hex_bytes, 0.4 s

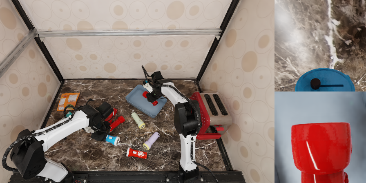R 96 791 599, -24 92 30, 77 0 63, 36. L -176 781 319, 13 99 -5, 31 1 95, 36. Camera 885, 0 77 64, 100 0 0

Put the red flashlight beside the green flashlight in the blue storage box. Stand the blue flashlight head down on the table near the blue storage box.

7EA8299238037F8800C2486B9DB7A168F80F96FC80
